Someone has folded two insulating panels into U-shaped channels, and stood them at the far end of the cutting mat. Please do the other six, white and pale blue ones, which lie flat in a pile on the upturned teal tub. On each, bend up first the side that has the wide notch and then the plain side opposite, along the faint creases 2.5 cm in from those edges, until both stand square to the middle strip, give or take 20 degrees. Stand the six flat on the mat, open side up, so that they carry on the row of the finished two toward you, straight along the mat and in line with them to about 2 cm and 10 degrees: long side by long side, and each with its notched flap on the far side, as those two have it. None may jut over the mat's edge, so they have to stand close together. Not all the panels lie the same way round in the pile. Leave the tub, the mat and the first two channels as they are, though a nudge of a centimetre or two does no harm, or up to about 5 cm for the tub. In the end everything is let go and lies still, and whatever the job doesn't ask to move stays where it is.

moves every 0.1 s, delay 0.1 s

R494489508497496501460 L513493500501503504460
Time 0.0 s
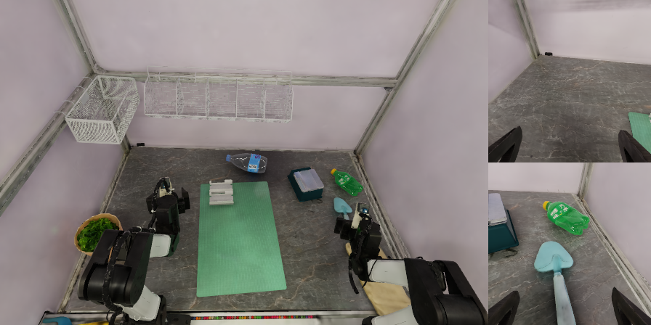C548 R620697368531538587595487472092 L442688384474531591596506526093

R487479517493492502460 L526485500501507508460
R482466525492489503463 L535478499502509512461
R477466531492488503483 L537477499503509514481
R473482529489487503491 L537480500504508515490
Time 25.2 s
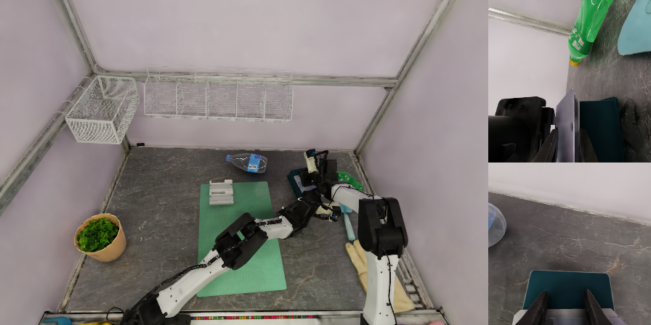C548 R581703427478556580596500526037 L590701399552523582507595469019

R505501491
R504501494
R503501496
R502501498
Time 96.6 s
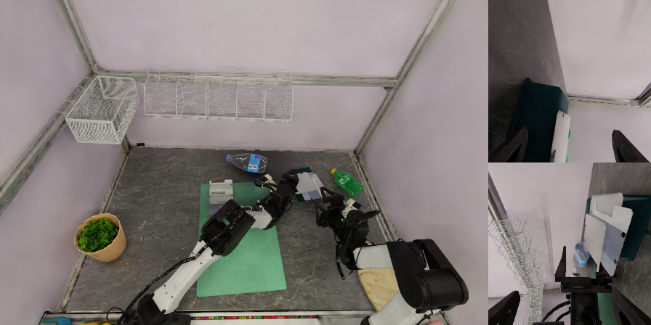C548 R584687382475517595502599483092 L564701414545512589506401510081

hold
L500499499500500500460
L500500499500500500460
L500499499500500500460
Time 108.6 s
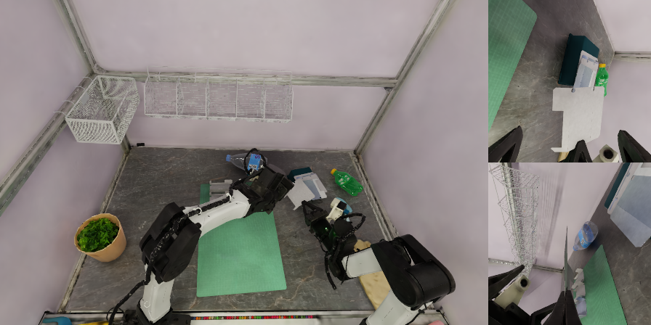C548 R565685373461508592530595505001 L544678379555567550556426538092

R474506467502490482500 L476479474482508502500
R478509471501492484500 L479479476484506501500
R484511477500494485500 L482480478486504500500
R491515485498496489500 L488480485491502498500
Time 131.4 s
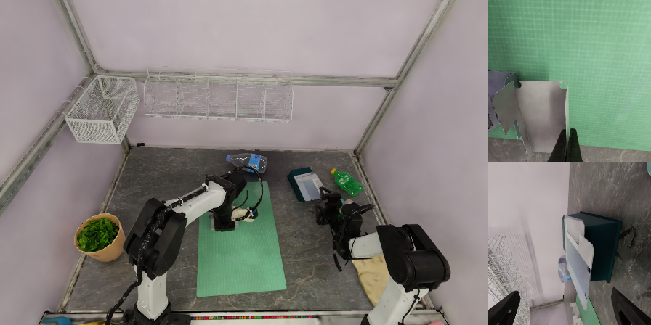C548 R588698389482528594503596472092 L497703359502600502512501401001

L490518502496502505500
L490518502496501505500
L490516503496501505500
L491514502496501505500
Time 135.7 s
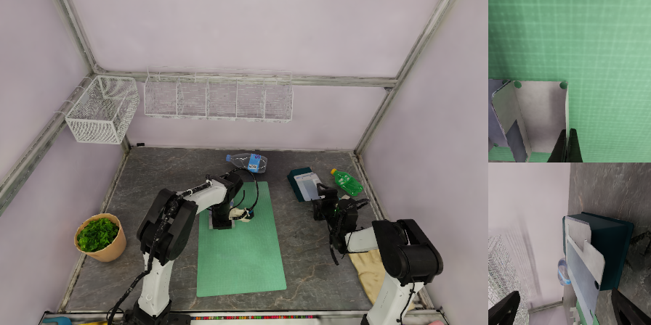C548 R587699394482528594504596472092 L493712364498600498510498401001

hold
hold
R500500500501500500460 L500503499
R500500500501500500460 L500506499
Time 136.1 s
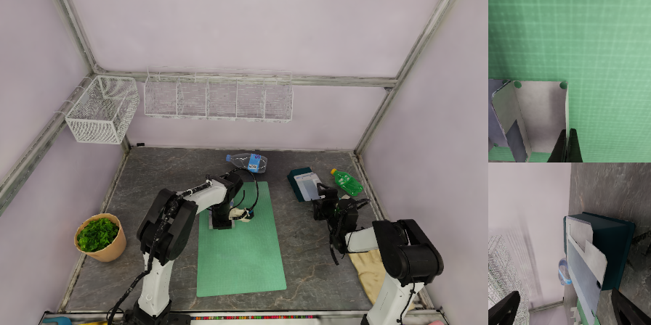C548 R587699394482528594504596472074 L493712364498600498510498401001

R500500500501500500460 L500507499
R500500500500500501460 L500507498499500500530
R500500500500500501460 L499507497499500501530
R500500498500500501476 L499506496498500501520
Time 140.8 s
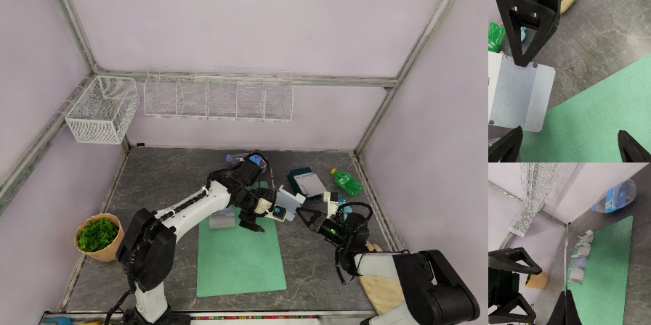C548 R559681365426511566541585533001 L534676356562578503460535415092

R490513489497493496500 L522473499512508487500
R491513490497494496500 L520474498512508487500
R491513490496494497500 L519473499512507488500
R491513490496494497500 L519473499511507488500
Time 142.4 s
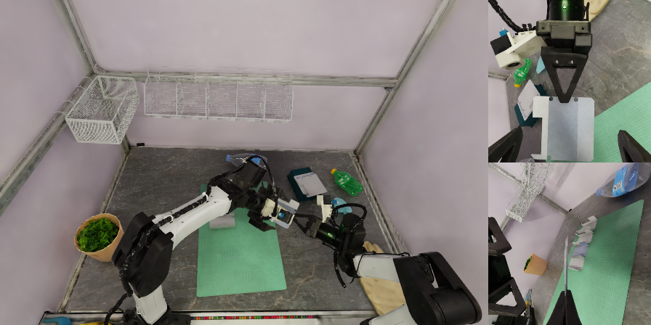C548 R555684361421516559543583535001 L542669355574567506458554427092

hold
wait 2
R500501501516497489500 L502501502
R500501501532494478500 L505501503
R500500501545492470500 L508502504
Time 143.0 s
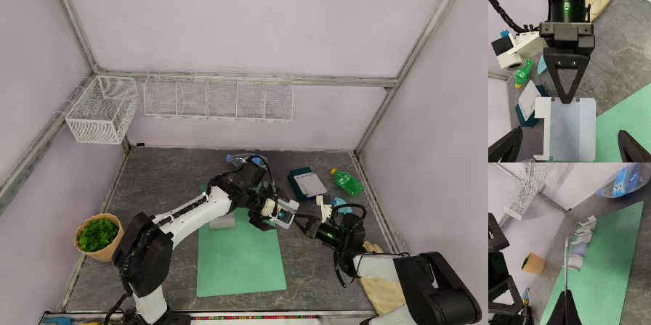C548 R555684361421516559548575545001 L542669355575566506458554427092

R500500501552491465500 L510502505
R500500501556490463500 L512510508
R500500501558490461500 L512519510
R500500501543493471500 L511525512498498502500
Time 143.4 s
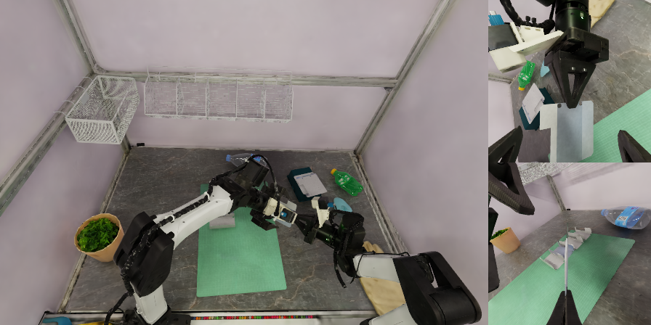C548 R555683361420515558560524576001 L545669356575565506458555428092

R501499501528495482500 L510524511
R501499501515498491500 L509521510
R501499501508499495500 L507518508
R501499501505499498500 L506519507
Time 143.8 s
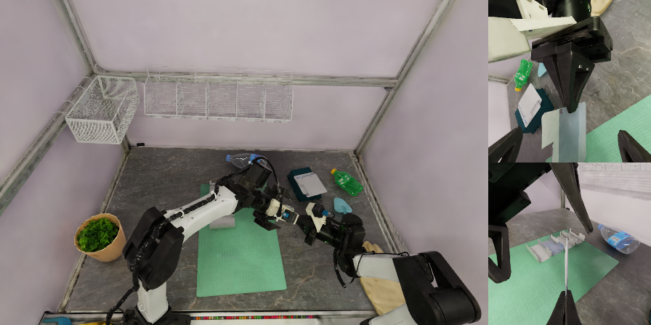C548 R555682361420514558558497581001 L547673358576565506458556428092

R501498501503500499500 L504520506498498502500
L504522505498498502500
R501498501 L503525504497498503500
R501498501501500500500 L502524503497498503500
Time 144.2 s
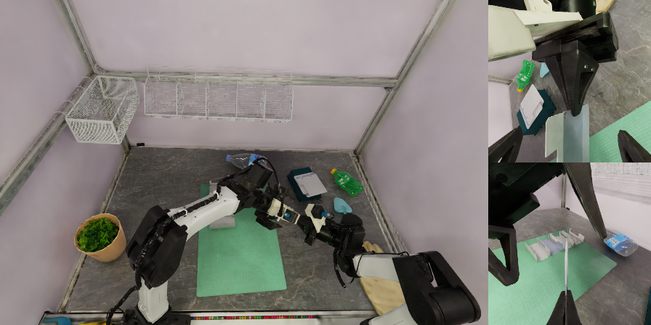C548 R555682361420514558558494581001 L548674359576564507459557429092

R501499501498501502500 L501522502497498503500
R500499501494501505500 L500520501497498504500
R500499500479504515500 L500518501497498504475
R500500500464506525500 L500518501496498504475
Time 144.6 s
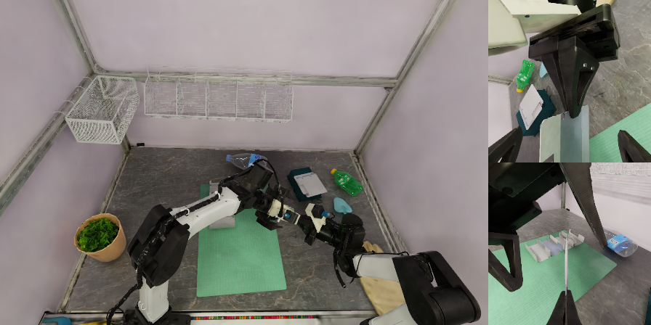C548 R555682361420514558559500581001 L549675359577564507458557429081

R500500500453508532500 L499518501496497504486
R500501500447509536500 L499516502497497503500
R500500501444510538500 L498511501498498503500
R501499502443511538500 L497510499498498503500
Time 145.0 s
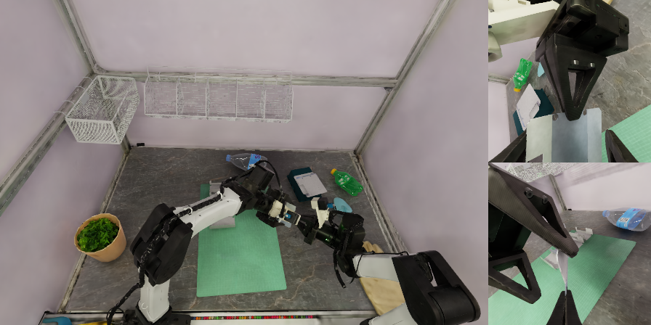C548 R555684361420515558556552564001 L549677360576565507459556428068

R501499502458508528500 L497508499498499502500
R501499502474506518500 L497505498
R501499502486503509500 L498501499
R501499502493502505500
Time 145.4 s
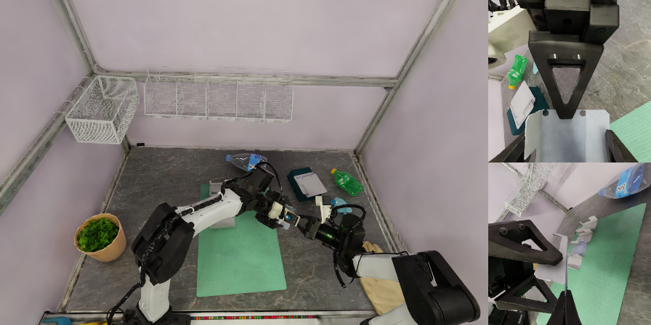C548 R554684360420516558544581539001 L549680359574567507458554427068

R501499502496502503500 L500498500
R500499502498501502500 L500497501
R501499502 L500497501
R501499502 L500497501
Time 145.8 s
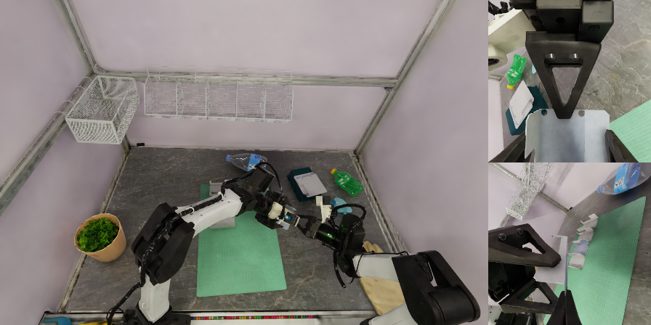C548 R554684360420516558542583536001 L549680359574567506458553426068

R501499502 L501497500
L501497500
L501497500
L500497500
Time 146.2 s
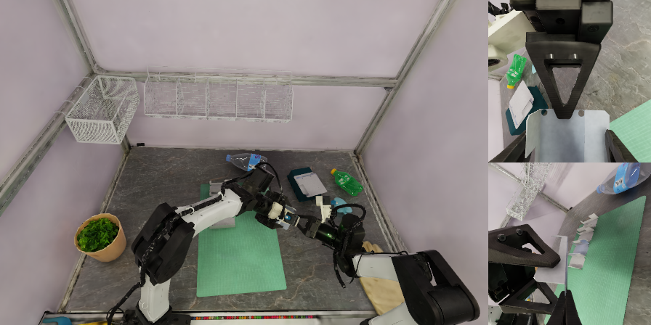C548 R554684360420516558542584536001 L549680359574567506458553426068

L501497500
L501498500
L501498500
L501497500
L501498500
L501498500
L501498500
L501498500
L501498500
L500498500
L500498500
L500498500
L501498500
R500499500499500500500 L501498500500500500525
R500499500498501501500 L501498500500500500525
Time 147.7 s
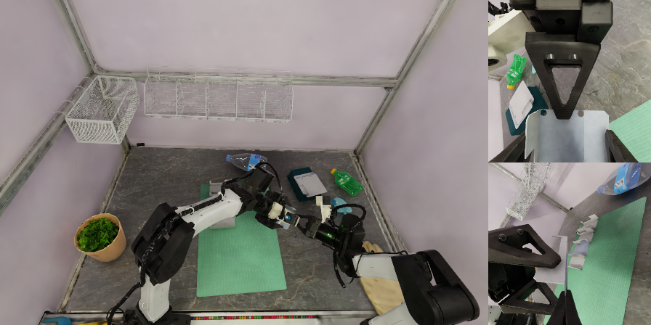C548 R554684360420515558542583536001 L549680359574567506458553426079

R500500500489502507500 L500498500500500500514
R500500500480504513500 L500498501
R500500500463506525500
R500500500449509534500
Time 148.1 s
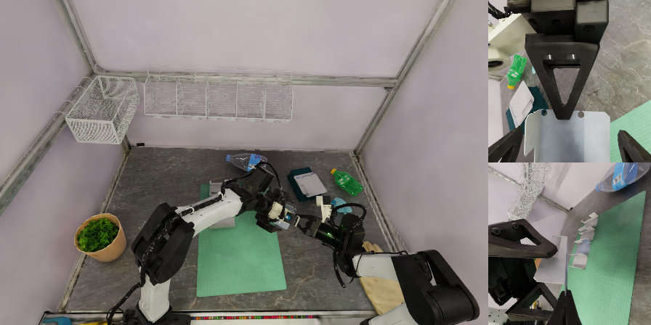C548 R554684360420516558534591523001 L549679359574567507458554427092

R500500500439510541500
R500500499435511544500
R500500500448509535500
R500500499462506525500
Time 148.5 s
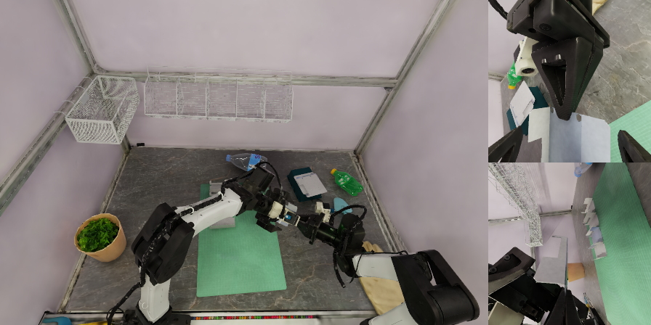C548 R553685359420517557497595469001 L549679359574567506458553427092

R500500500476504516500
R500500500484503510500
R500500499490502506500 L494502504500500500460
R500500499494501504500 L490503507501500500460
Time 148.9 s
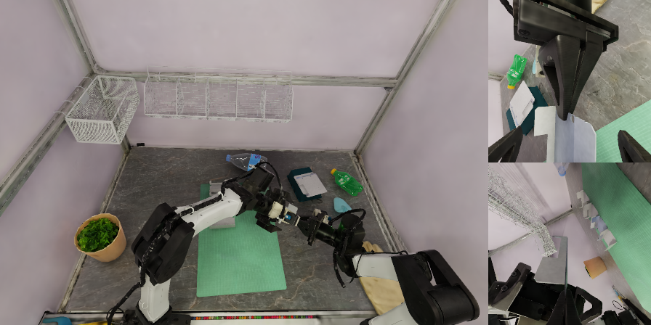C548 R553685359419517557484587452001 L549679359574567506458553426074

R501500500496501502500 L488504507501500500477
R501500500497501501500 L489504506
L489505504
L489506502
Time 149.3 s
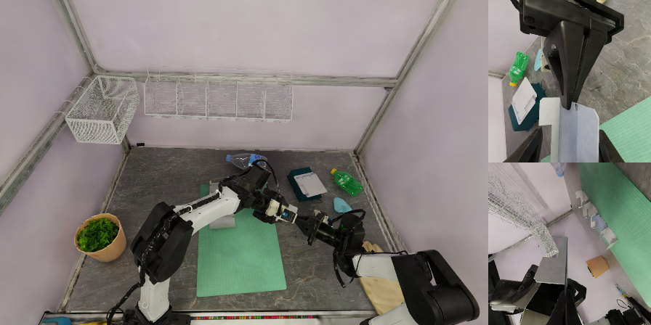C548 R553685359420517557483585450001 L546679362575566507459554427051

L488507503
L487508503
R500498499 L487509502
R500498500 L488510500
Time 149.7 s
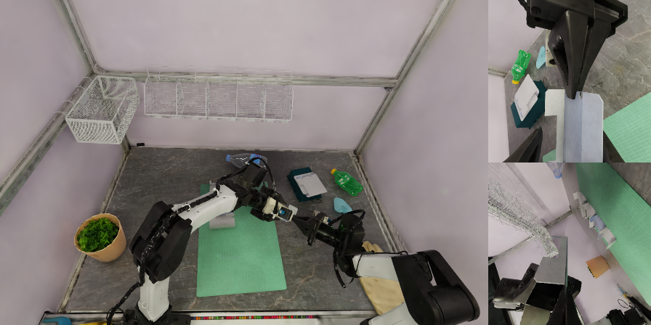C548 R553685358420518557482584449001 L544679364575566508460555427051

L491510498
L493510496
L494509496
L494509496
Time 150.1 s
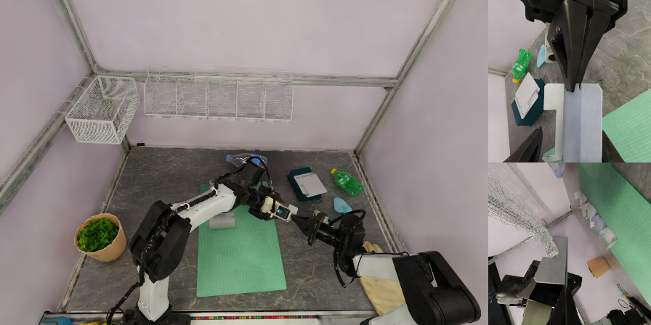C548 R553685358420518557482584449001 L543679364575565508459555427051

L494509496
L495507497
L497502499
hold
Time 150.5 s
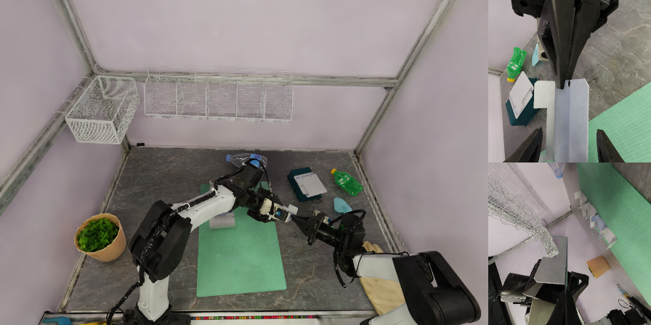C548 R553685358420518557482584449001 L542682364574567506458553427051

hold
hold
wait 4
L500499500500500500473
R500500500499500501500 L500499500500500500473
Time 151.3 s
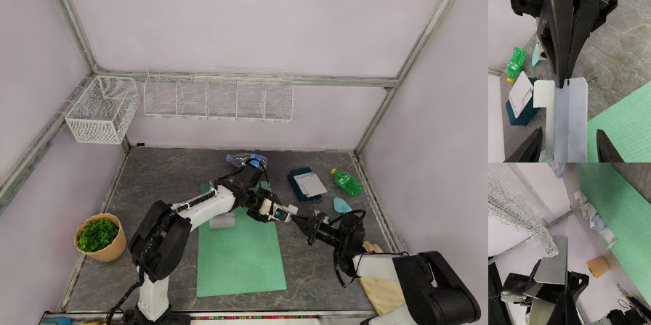C548 R553685358420518557482584449001 L542681364574567506458554427038

R500500500504499497500 L500500500500500500486
R500500500509498494500
R499500500526495483500
R499500499540493473500
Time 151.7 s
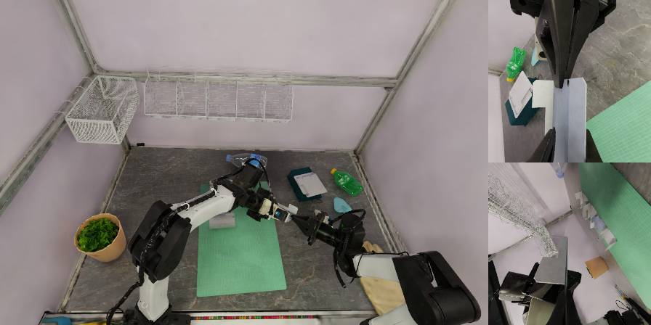C548 R553685359420517557487589455001 L542682363574567506458553427025

R499500500551491465500
R500500500557490461500
R500500500560489459500
R500500500561489458500
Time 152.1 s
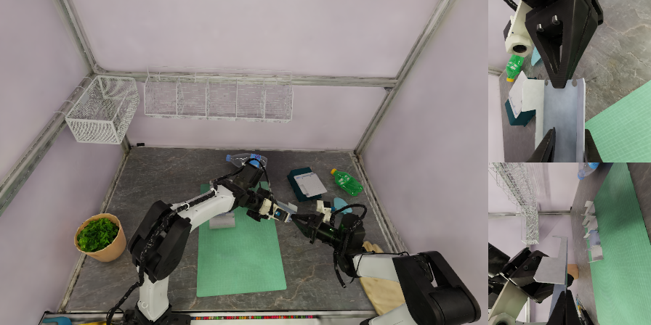C548 R554685360420516558523597503001 L542682363574567506458553427025

R500501500546492469500
R500501499530495480500
R500501499516497489500
R500501499509498494500
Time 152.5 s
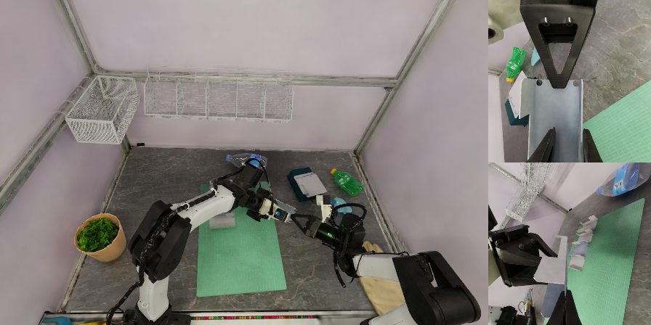C548 R555684361420515559544581539001 L542682363574567506458553427025

R500501499505499496500
R500502499503499497500
R500502499500500500500 L500501499
R500501499496500502500 L498503497
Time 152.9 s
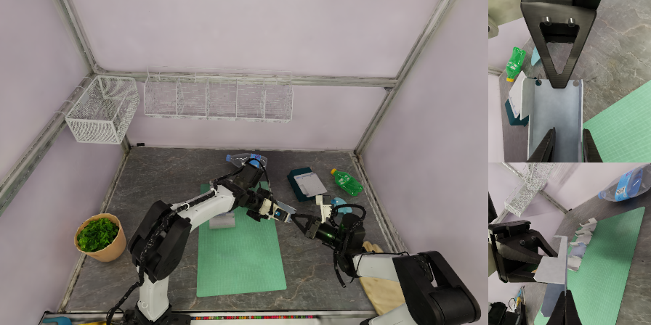C548 R555684361420515559547577543001 L542682363574567506458553427025

R500501499493501504500 L498505495
R500501499492501505500 L497506494
R500502499491501506500 L498505495
R500501499493501505500 L500503497
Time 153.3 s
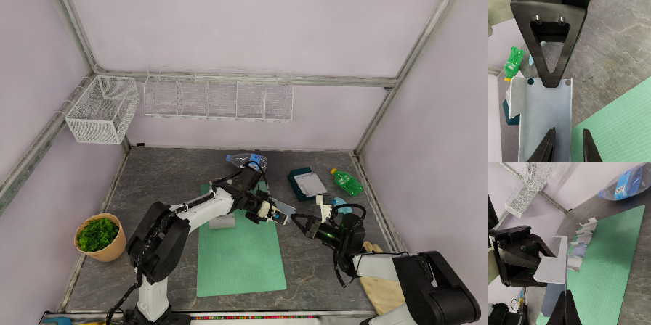C548 R555684361420515559545580540001 L540683361574567506458553426025

R499501499494501504500
R499501499496500503500
R500502499497500502500
R501501500497500502500
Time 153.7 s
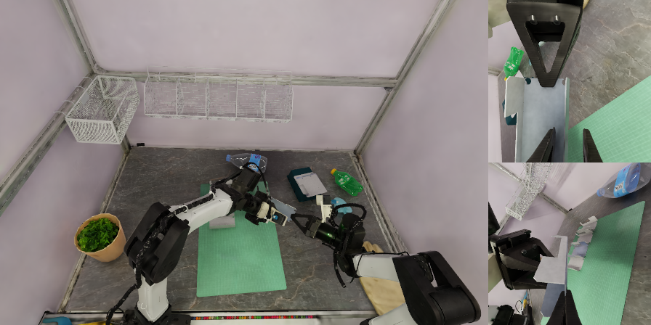C548 R555684361420515559544582538001 L540683361574567507458554427025

R500501499497500502500 L501501499
R499502499 L500501499
R499502499 L500501499
R500502499
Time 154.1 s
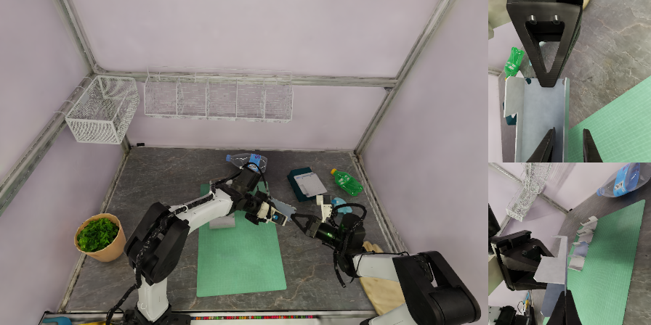C548 R555684361420515559542583536001 L540683361574567507458554427025

hold
hold
hold
hold
L500501500500500500476
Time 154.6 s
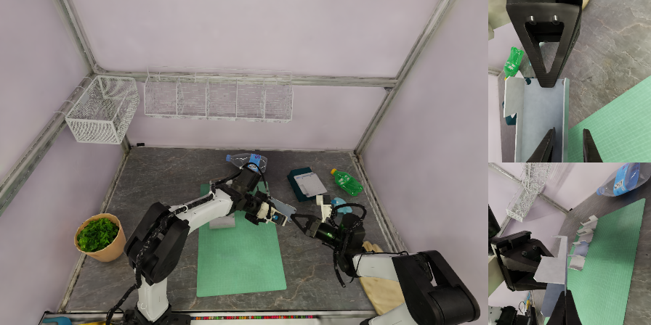C548 R554684361420515558542583536001 L540684361574567507458554427025

L500501500500500500476
L500501501500500500492
hold
hold
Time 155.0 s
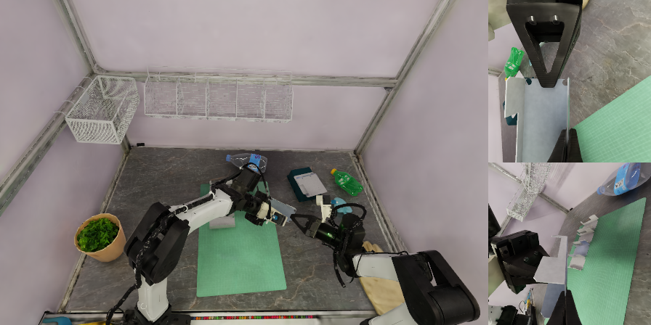C548 R554684361420515558542583536001 L540684361574567507458554427001

hold
R500501499500500499540
R501501499500500499540
R513499491500500499525
R526496483
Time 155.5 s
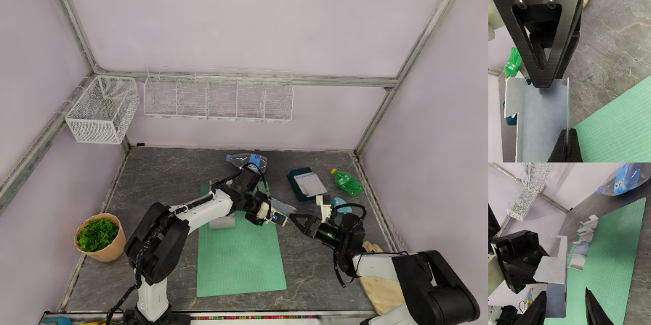C548 R555684360420516558542583536039 L540684361574567507458554427001

R526494482
R530494489498505503540
R532501496493509506540
R527505498491509506534
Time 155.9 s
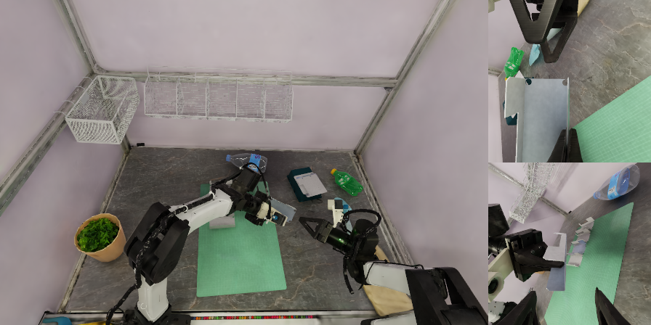C548 R565684356423516562543585532078 L540684361574567507458554427001

R527502507492511508514 L486501494495496502500
R528500514493513510507 L473501488490492504500
R525501514494512508500 L472501487489492505500
R527507519492514509500 L465499485488489506500
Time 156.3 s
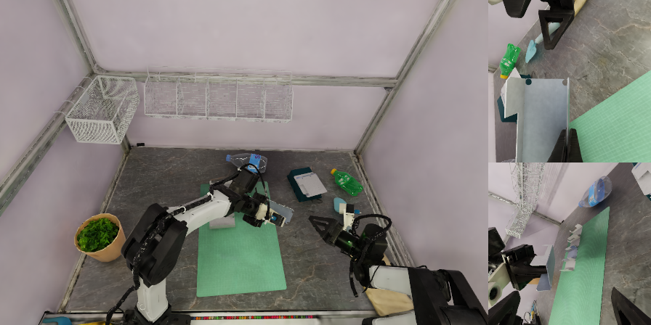C548 R574686358431516570540590519092 L536684359573569506460549422001

R527508524492515510500 L461501483486487507500
R524507522493514508500 L465505484487489507500
R525504528494516508500 L462507484487487508500
R526499535496517509500 L460509483486486509500
